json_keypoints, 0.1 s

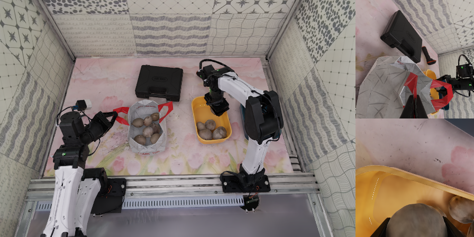R 328 -205 84, 4 -17 -98, -90 -43 4, 61. L 229 229 217, 79 -48 -37, 4 -57 82, 4. Camera -188 4 925, 49 -3 -87, -3 -100 1
{"right": {"points": [322.4, -184.5, 202.2, 364.2, -187.6, 82.7, 290.9, -222.8, 85.7]}, "left": {"points": [133.5, 287.0, 261.9, 229.4, 222.7, 227.1, 228.4, 236.3, 207.5]}}

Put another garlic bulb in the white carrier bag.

{"right": {"points": [290.5, -174.3, 268.6, 328.8, -157.4, 149.7, 280.4, -217.8, 150.7]}, "left": {"points": [133.5, 287.1, 262.0, 229.3, 223.7, 225.7, 228.5, 235.2, 209.1]}}
